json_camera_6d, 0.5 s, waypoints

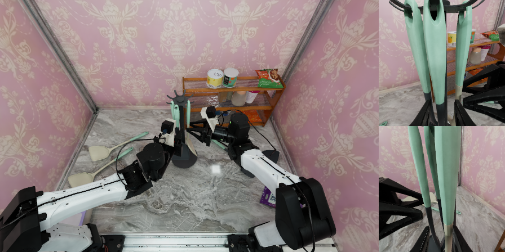R 5 5 656, -95 -20 22, 30 -68 67, 31. L -47 13 631, 33 -71 63, 94 28 -18, 32. Camera 795, 0 -63 -78
{"right": {"position": [0.005, 0.005, 0.656], "rotation": [-0.013, -0.700, -0.714, 0.299, -0.684, 0.666], "gripper": 0.031}, "left": {"position": [-0.047, 0.013, 0.631], "rotation": [0.044, -0.650, -0.758, 0.943, 0.277, -0.182], "gripper": 0.032}}

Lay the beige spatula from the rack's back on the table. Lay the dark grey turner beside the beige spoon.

{"right": {"position": [-0.006, -0.014, 0.652], "rotation": [-0.002, -0.669, -0.743, 0.327, -0.703, 0.632], "gripper": 0.010}, "left": {"position": [-0.044, -0.002, 0.638], "rotation": [0.033, -0.642, -0.766, 0.940, 0.280, -0.194], "gripper": 0.011}}
